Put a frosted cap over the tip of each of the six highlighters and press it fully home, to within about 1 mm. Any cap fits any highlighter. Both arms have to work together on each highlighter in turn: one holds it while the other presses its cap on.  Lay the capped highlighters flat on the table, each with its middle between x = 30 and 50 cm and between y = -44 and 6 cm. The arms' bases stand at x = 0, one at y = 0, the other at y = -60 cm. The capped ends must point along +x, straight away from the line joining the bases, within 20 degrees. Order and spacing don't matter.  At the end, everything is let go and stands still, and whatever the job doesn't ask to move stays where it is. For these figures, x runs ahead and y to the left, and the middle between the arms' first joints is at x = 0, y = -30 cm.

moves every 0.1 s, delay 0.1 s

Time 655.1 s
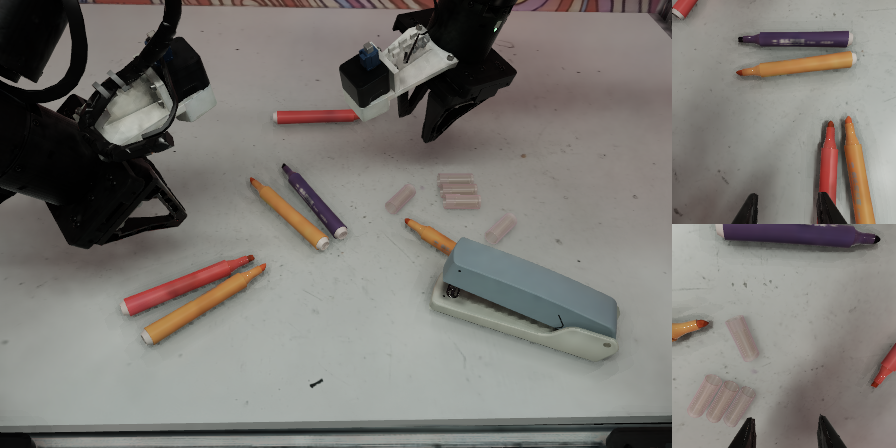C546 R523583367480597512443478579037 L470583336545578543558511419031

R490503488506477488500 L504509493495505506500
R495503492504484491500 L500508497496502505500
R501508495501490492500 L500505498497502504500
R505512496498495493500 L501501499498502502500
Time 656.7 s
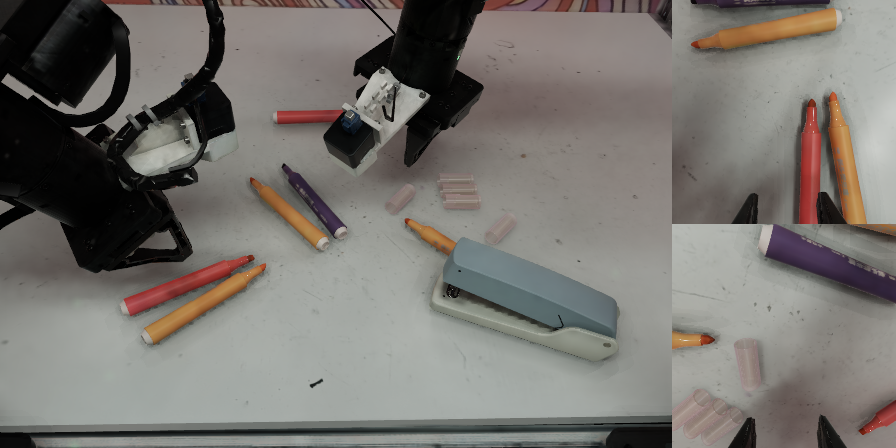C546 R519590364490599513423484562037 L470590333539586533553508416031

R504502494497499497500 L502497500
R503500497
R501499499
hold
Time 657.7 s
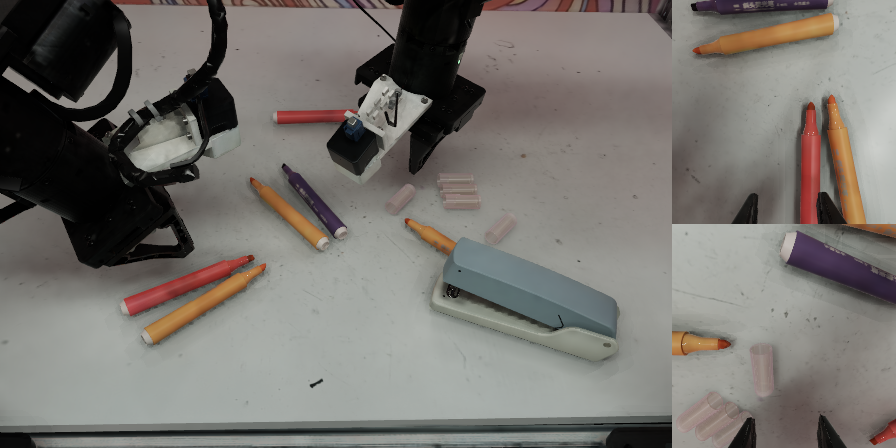C546 R520590362492599510422488562037 L470589333539586533552509415031

R502517494495499497500 L502520490491501506500
R503520492494499496500 L501522489490501507500
R504521492494499495500 L501514492493500504500
R505522492493500495500 L499507497496499502500
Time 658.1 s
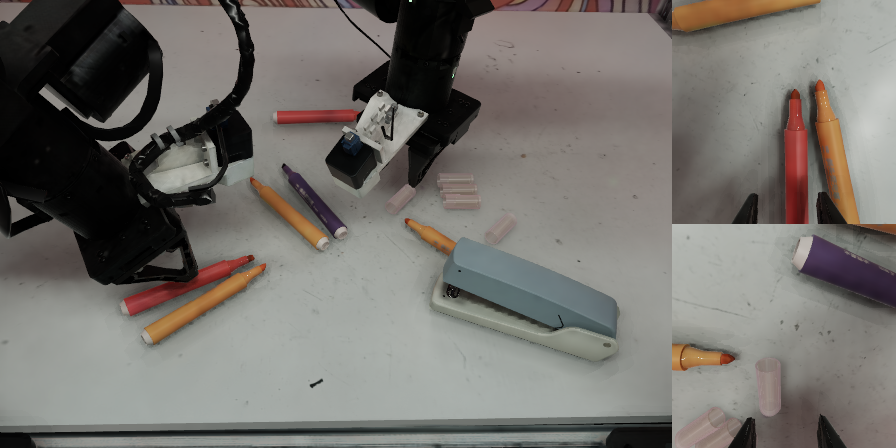C546 R521596361496600505421494561037 L471596331533591523549504413031

R505519493494500496500
R505515494495500497500
R503508496497500498500
R502504497 L499501498
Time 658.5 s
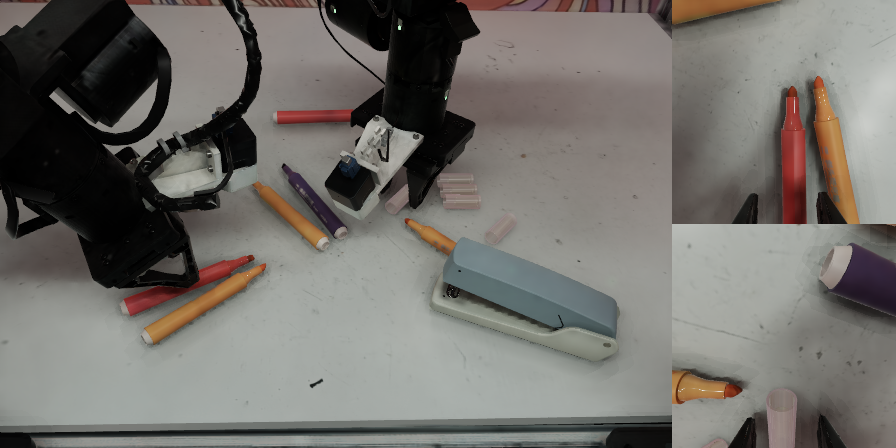C546 R521601360500600500421500561037 L471596331533592523549504413031

R502503498498500499482 L497508496496498502500
R502502498499500500482 L495515494494498505500
R502502498499500500490 L495517493493499505500
R503502497 L495515494494499505500
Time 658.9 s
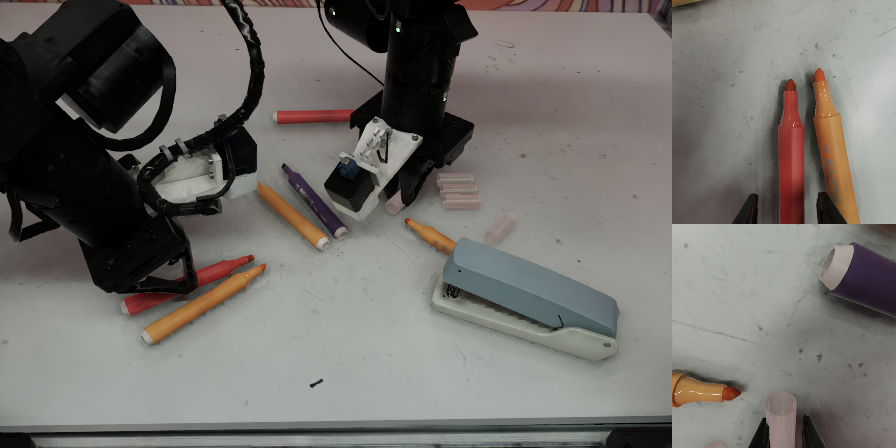C546 R521601360500600500421500561020 L470598330531593519550501413031

R503502497 L497507496497500503500
R503502497 L499503498
R502502497499500500480 L499501499500500501488
R502502497499500500480 L499501499500500500488
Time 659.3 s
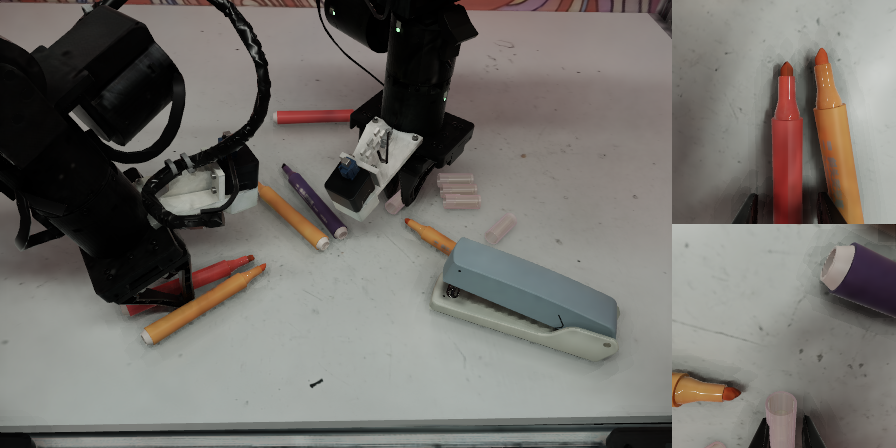C546 R521601360500600500421500561014 L470600329528595516550500413025

R502501497499500500486 L499502499500500501494
R502501497499500500487 L499502498
R501501497499500500486 L499502498
R501501497 L498502499
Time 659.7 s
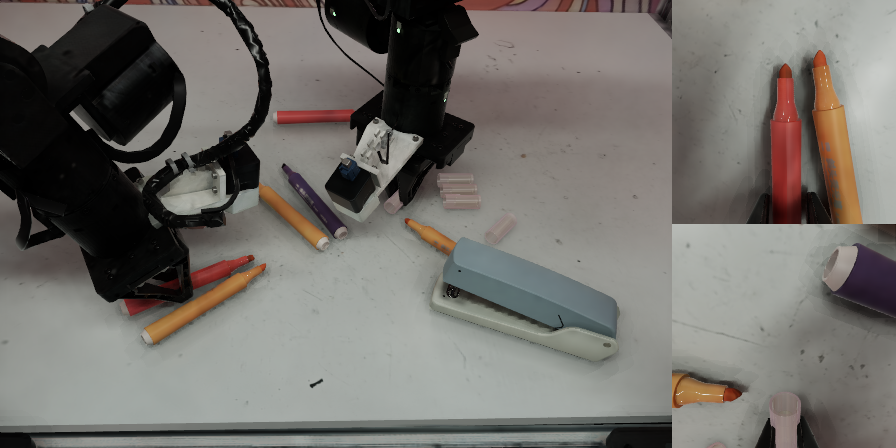C546 R521601360500600500421500561014 L470600329528595516550500413019

R501489497 L498502500
R501477497 L498502500
R499470502501501503490 L498502500500499501481
R495462510505502507490 L498501500500499501481
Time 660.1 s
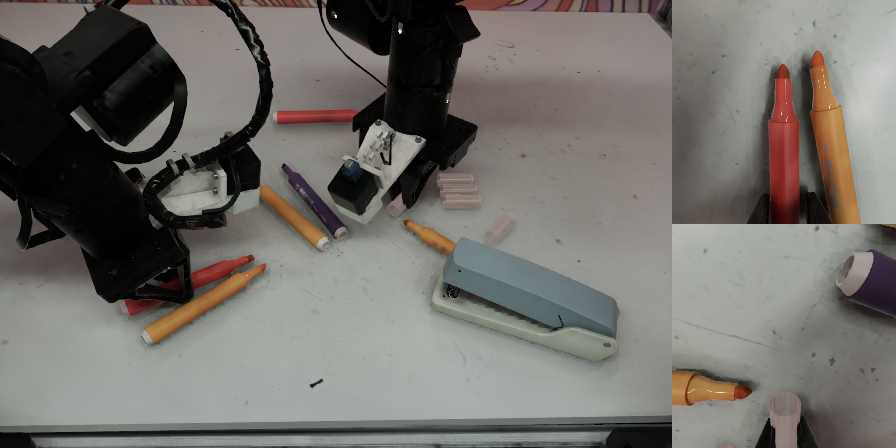C546 R523601358502600498421503561014 L470600329528595516550500413017

R487461524513504514490 L498501500500499501486
R483463534518506519490 L498501500500500501486
R481468540521507523490 L498490500500500501486
R480474541522507524490 L498478500
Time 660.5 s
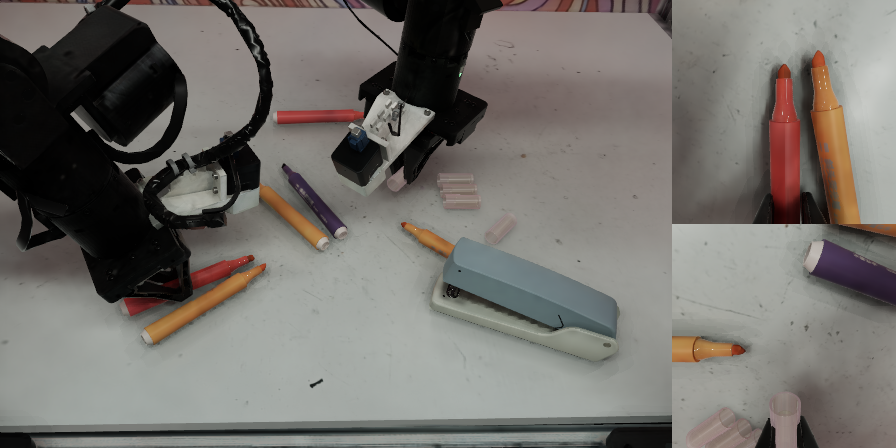C546 R521593361492600505423491563014 L470600329528595516550500413014

R478475543523507524490 L501470506497499498490
R474471546525508526490 L507464514494498495490
R473467549526508527490 L513469523488497491490
R473464550527509527490 L517477527481497488490
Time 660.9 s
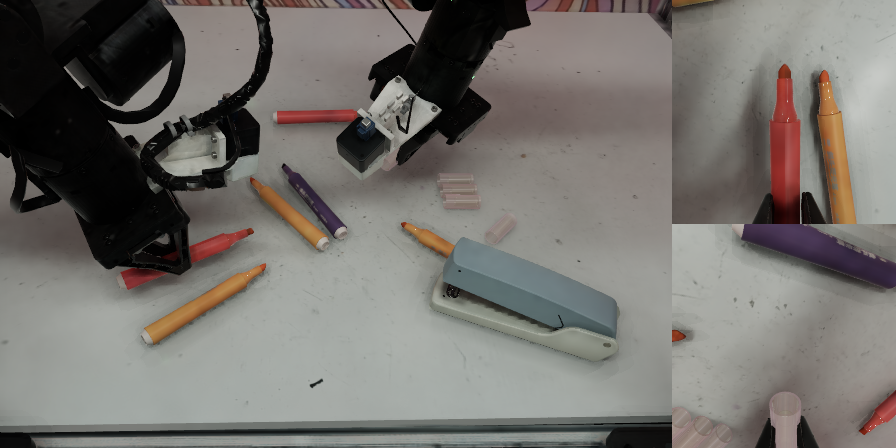C546 R519592368476595520429469564014 L471593332529595515553497415014

R476465544523507522490 L514488515483500490490
R476463544524507522490 L517487514482501488490
R475459546525507523490 L520483515481501485490
R480461540522507520490 L519483515485501486490
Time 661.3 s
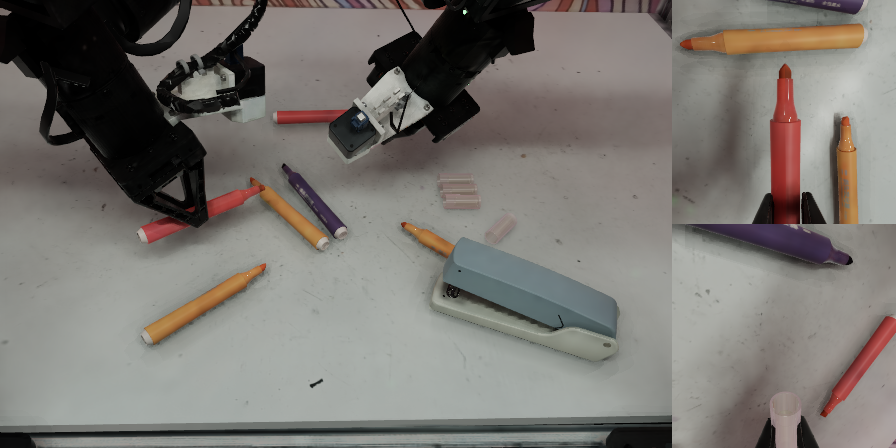C546 R515591376462585536440448560014 L475589343536593500557478421014

R477458539523507521490 L519482519484499485490
R475456538524507521490 L519481516482499484490
R477458533521506519490 L518483514484500485490
R473459522518505516490 L516484513485500485490
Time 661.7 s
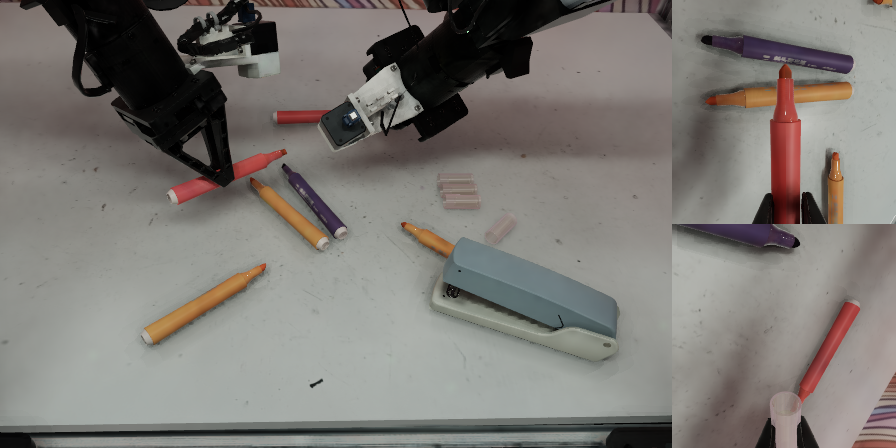C546 R513590380456577547448436556014 L478586351545589491558464427014

R469461513515504513490 L515484506485500486490
R468466505512504511490 L516482508486500486490
R472467505511504510490 L514483509488500487490
R481467511511505509490 L510486503490500489490
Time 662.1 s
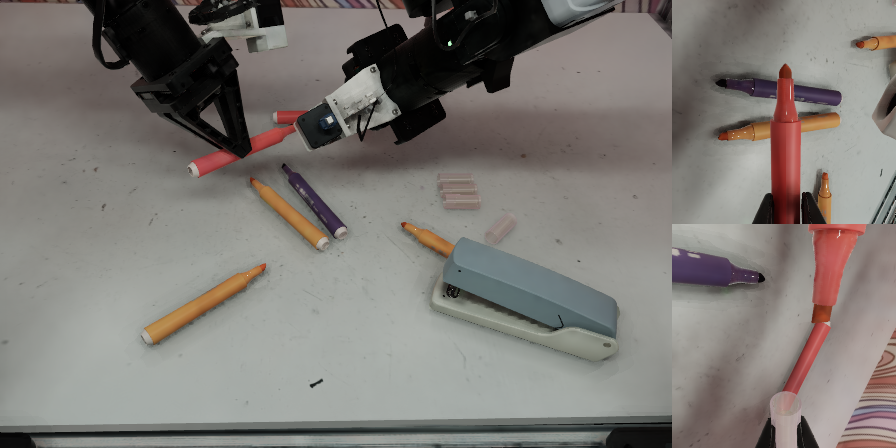C546 R505588378452572550451430552014 L482584358553583482556450434014

R487467515510506509490 L507487501491500490490
R490467517510506509490 L505488501492500490490
R491467517510505509490 L505488503493499491490
R490467516510504509490 L505488504494499491490
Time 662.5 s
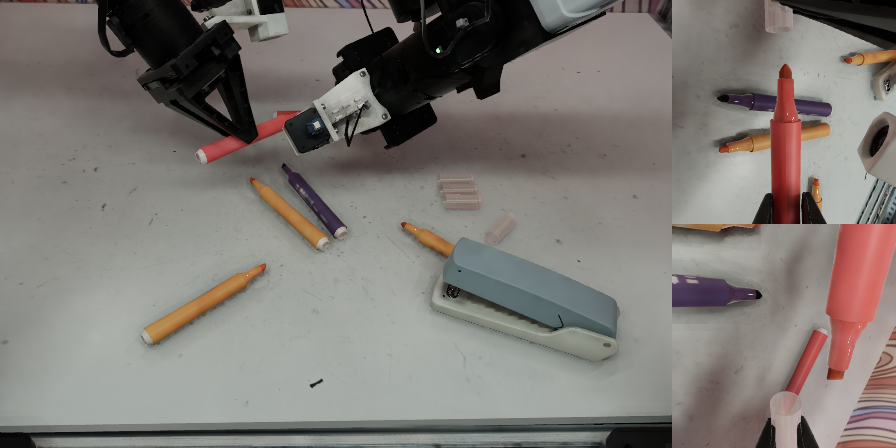C546 R505588378453572551452430553014 L483583360557580480555445437014

R490467516510504509490 L505488504494499491490
R490467516510504509490 L504488504493499491490
R490469515509503508490 L504489503494499492490
R491475512507502507490 L504491499495500493490
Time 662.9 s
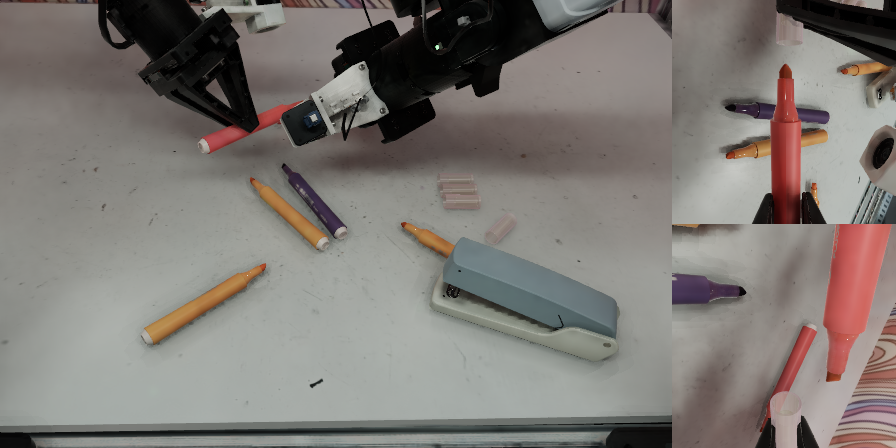C546 R504584380452568556456426551014 L483582364560577479555441441015

R493483509505501505490 L505491496496501493490
R495489507503500503490 L505491496497501493490
R496492505 L504491497497501494490
R498496503 L504492497497501494490
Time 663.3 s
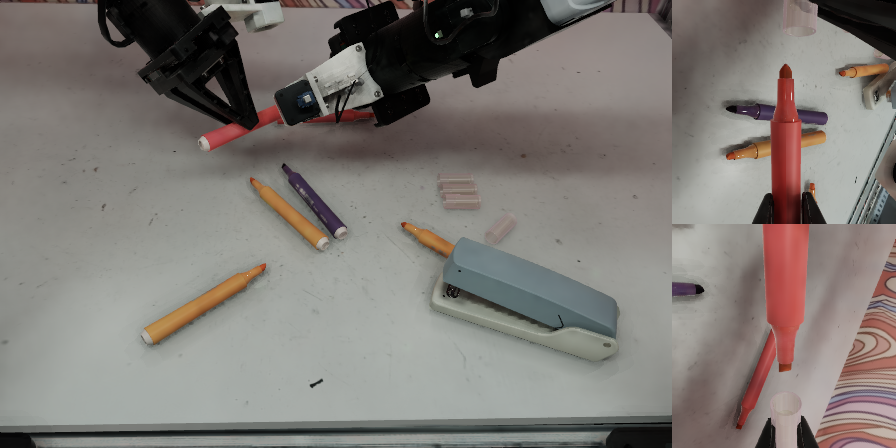C546 R502581382450564559459423549014 L483581363561576478554440442015

L504493498498501495490
R501502499 L503495498498501496490
R501503499 L502497498
R501503499
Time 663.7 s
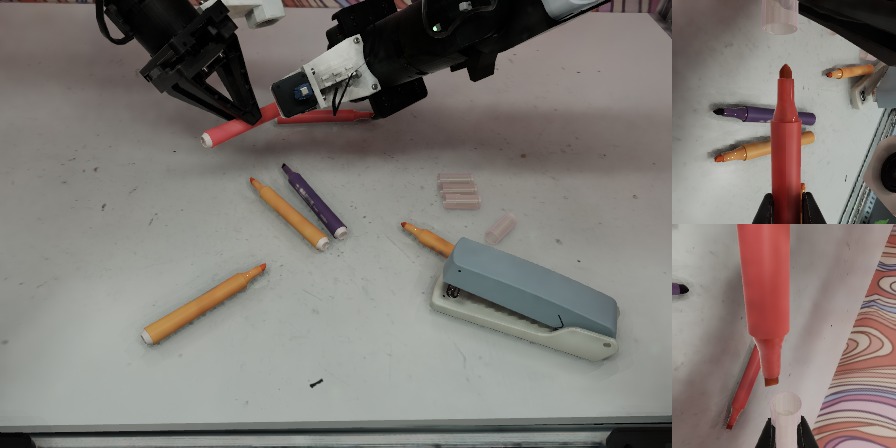C546 R502579382449562559460422548014 L484580363564573475551436443015

R501503499
R501503499
R500503498
R500503498
R500502498
R501502499
R501502496
R502501493
R502501491
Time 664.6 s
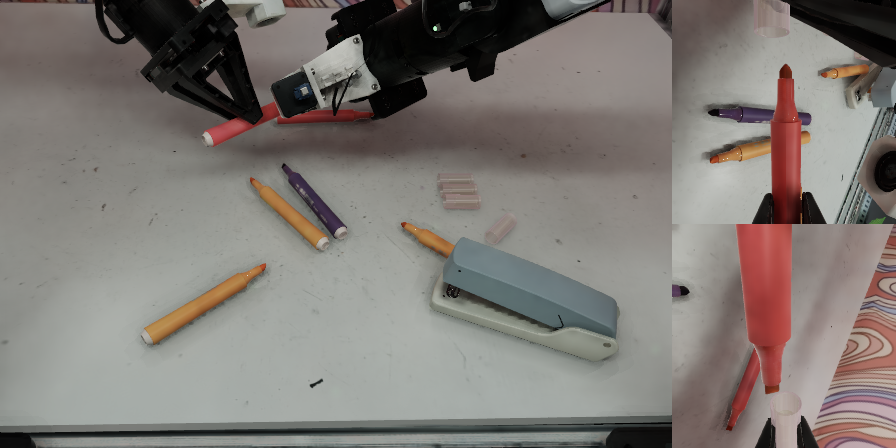C546 R502579382449562559460422548014 L484579363564572475550435443015

R503501491
R503503492
R503506493
R503508493
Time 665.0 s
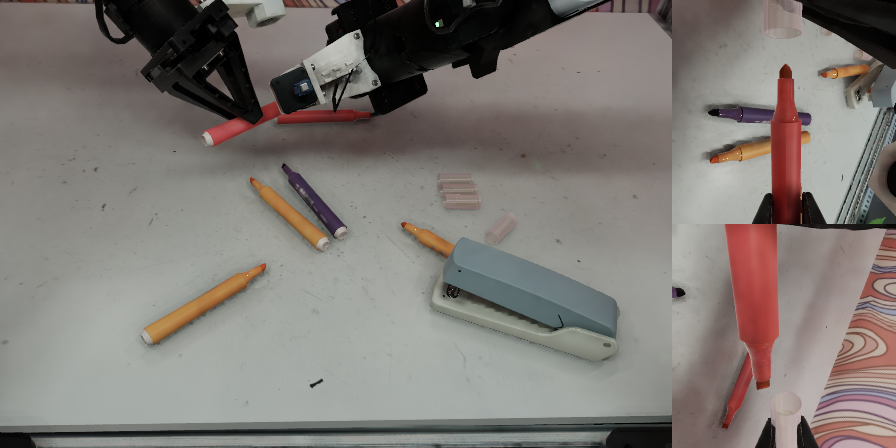C546 R501578382448561559460421547014 L484579363564572475550435443015

R503507493
R503508493
R503506495
R503503498
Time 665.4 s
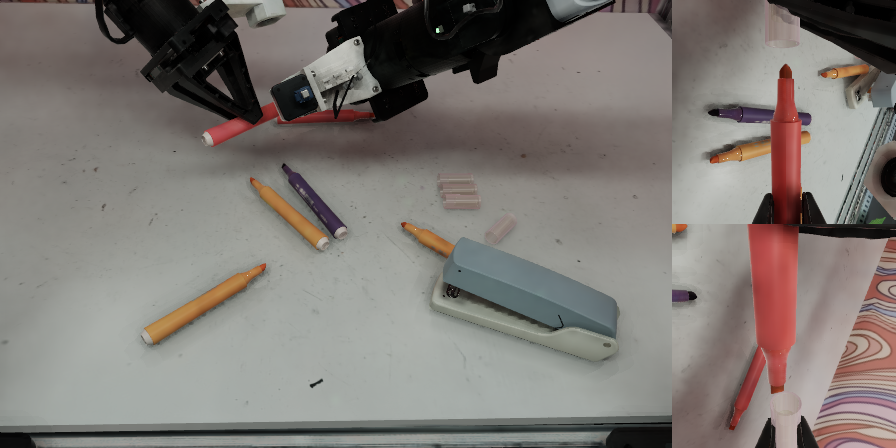C546 R502579381448563558459422548014 L484579363564572475550435443015

R502500500
hold
hold
hold
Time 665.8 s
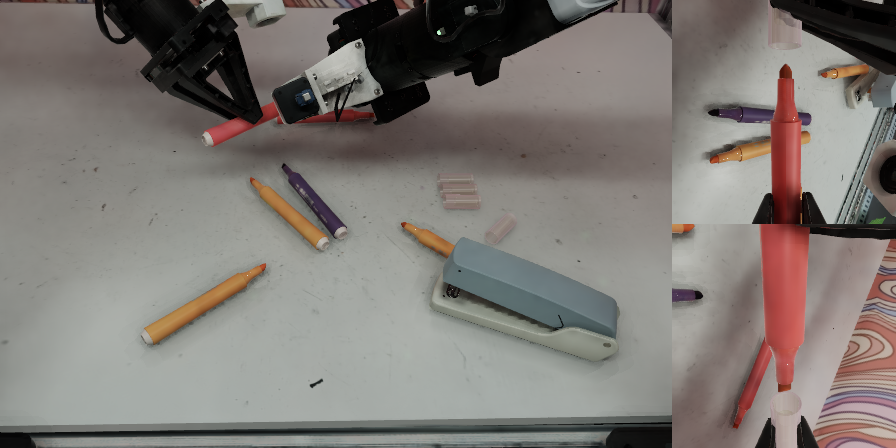C546 R502579380449563559459422548014 L484579363564572475550435443015

hold
R498501497500499500490
R495501495
R493500493500498500490
R491499494500497500490
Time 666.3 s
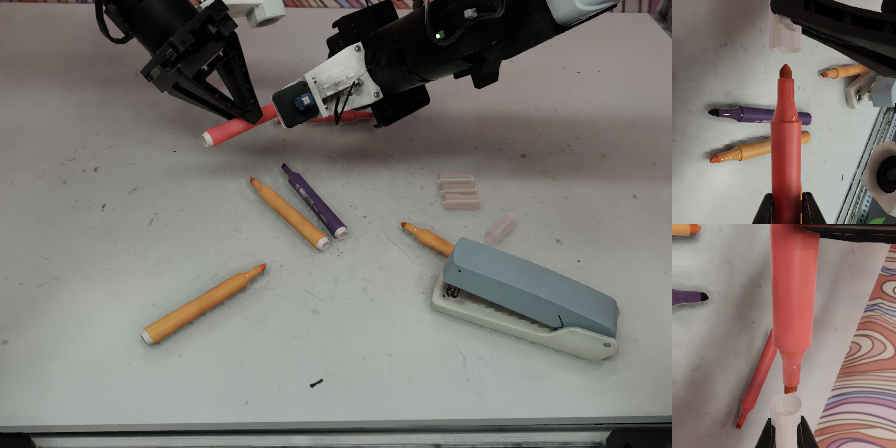C546 R502580379449563558458423548014 L484579362564572475551435443015

R489500491499498502490
R486500489499498502490
R483501486498498503490
R483500487
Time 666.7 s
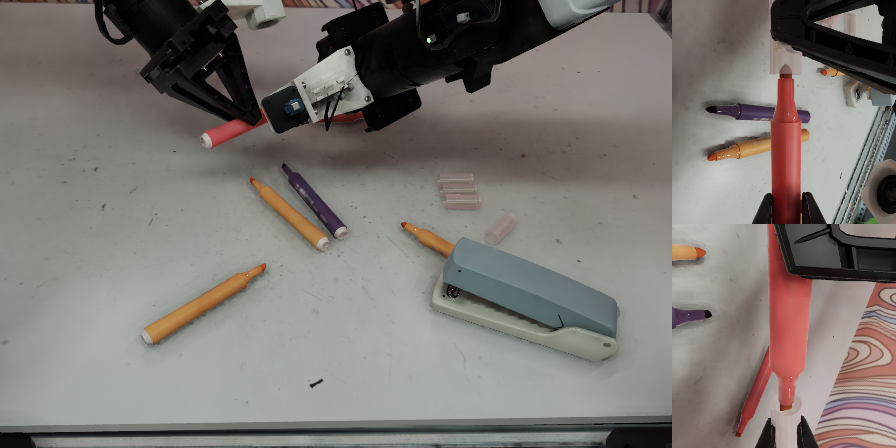C546 R499580377448563557458423547014 L484579362564572474551435443015

R488501491
R487501491
R487501491500497501490
R487501491499496501490
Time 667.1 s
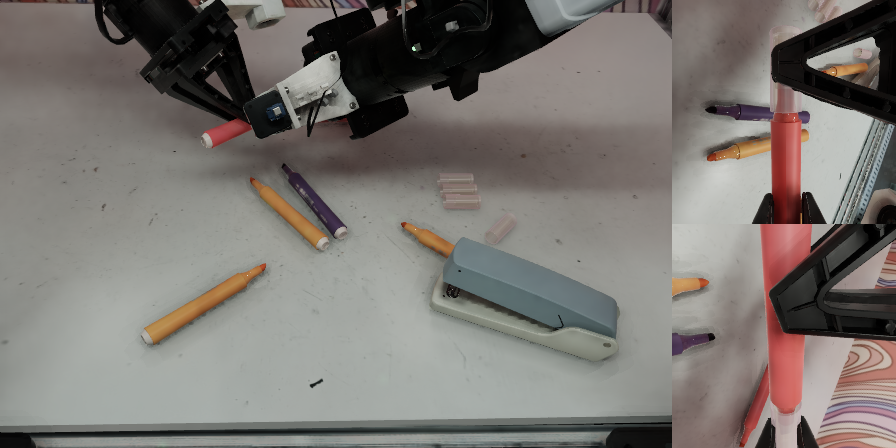C546 R496580374448563558460422549014 L484579362564572474550435444015

R487501491499496502490
R485501490499495502490
R483501488499494502490
R481501487498494503490
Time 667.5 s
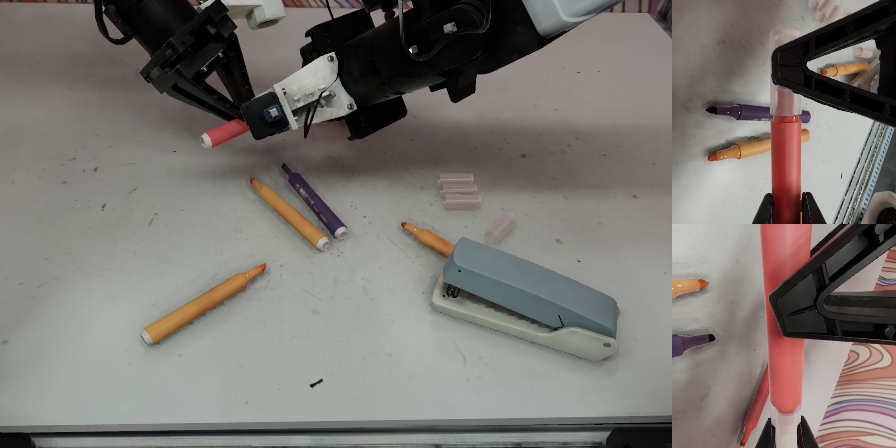C546 R496580374449563558460422549014 L484579362564572474550435443015

R481501487498494503490
R482501488498494503490
R482501488498493503490 L500500502
R482500488499493503490 L500500502
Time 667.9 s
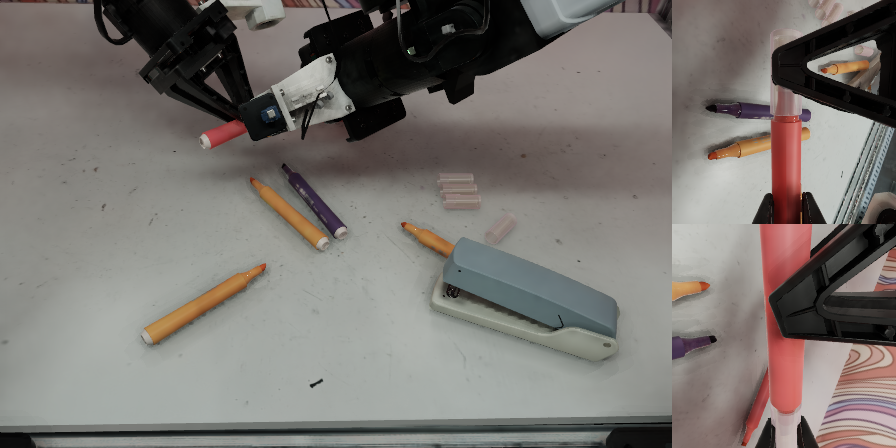C546 R496580374449563559460423549014 L484579362564572474550435443014

R482500488499493503490 L500500502
R482501488498493503490 L500500502
R483501489498493503490 L501500502
R484500490499494503490 L501500503
R485500491499494502490 L502499504
R487500493499494502490 L502499505
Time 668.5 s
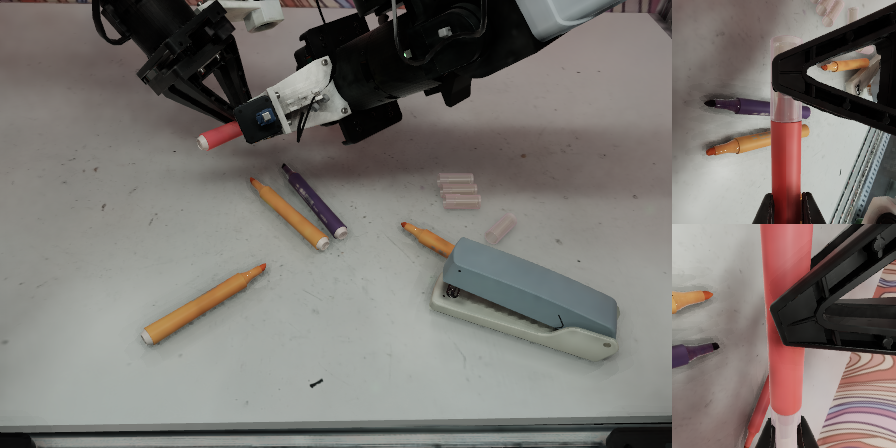C546 R495580373449563558460423550014 L483579361563573473551435444014

R488500493499494502490 L502499505
R488499493500494502490 L502499505503499499490
R488499494500494502490 L503499505503499498490
R489499494500495502490 L503499505503499498490
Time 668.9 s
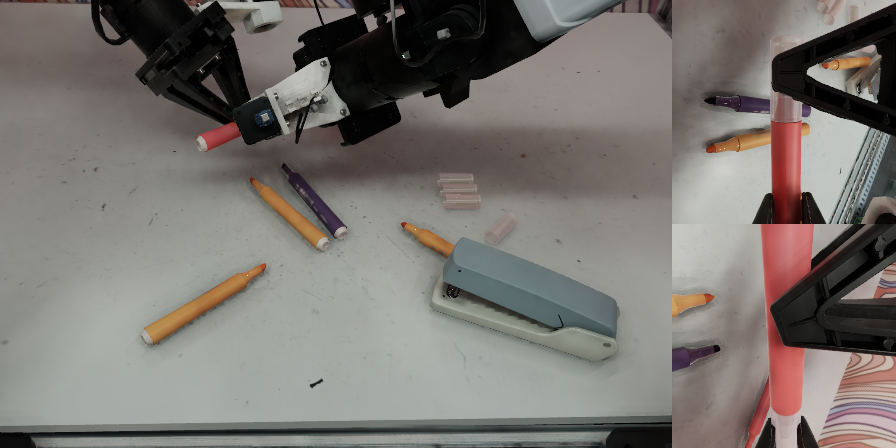C546 R495580373449563558460423550014 L483580361563573473551435444014

R489498494500495502490 L503499505503499498490
R490498494499495502490 L504499506503499498490
R490498494500495502490 L504499505503499498490
R490498494500494502490 L504498506503499498490
R490498494500495502490 L504498506503499497490
R490498494500495502490 L504498506503499497490
R490498494500495502490 L504498506503499497490
R490498495500495502490 L504498506503499497490
R490498494500495502490 L504498506503499497490
R491498495500495502490 L504498506503499497490
R491498495500495502490 L505498506503499497490
R491498495500495502490 L505498506503499497490
R497497499500496501490 L505498506503499497490
R503497504501498500490 L505498506503499497490
R505497505501499499490 L505498506503499497490
R508497507 L505498506503499497490
R508497508502499499519 L505498506503499497490
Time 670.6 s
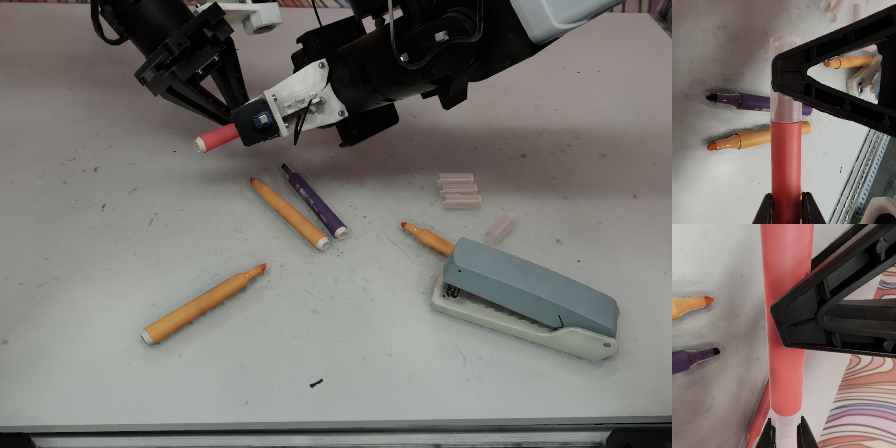C546 R494581373448563558460423549014 L483580361562573473552435445014

R509497508502499499519 L504498506503500497490
R522494509500500499517 L492501508506495500490
R544490519501505497500 L477503501504492504490
R557488524501508496500 L469504497503490507490
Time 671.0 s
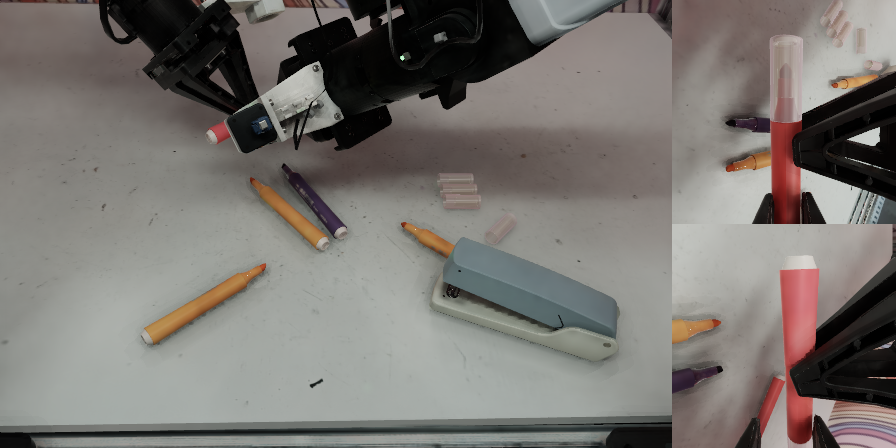C546 R492580370442563552458422547032 L483581366565574481553438442014

R566494515497511491500 L463502499505487510490
R565503503493511486500 L461502502507486512490
R558511496491511485500 L466504499505489512490
R561519490487512482500 L464506500504488513490
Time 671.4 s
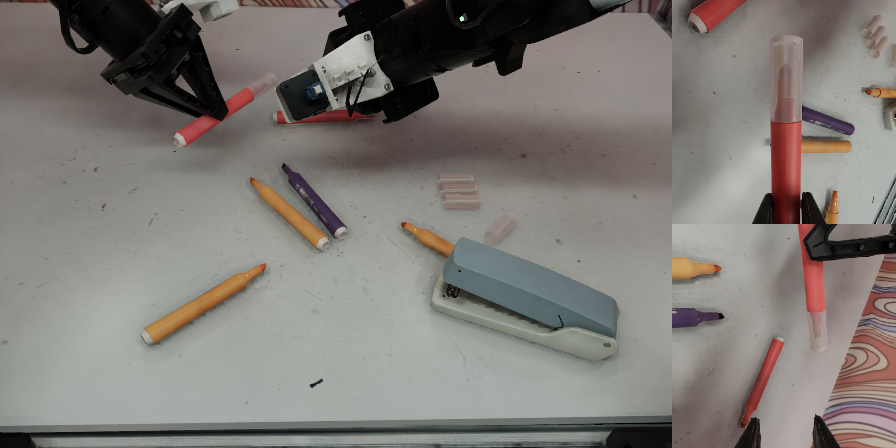C546 R502575372444565552458424549032 L473582369562578496566445448014

R565523487485513480500 L463508501504487514490
R564522489486514481500 L465509497503488513490
R566520487485514480500 L462507499503487514490
R569519485485514479500 L461507501503487515490
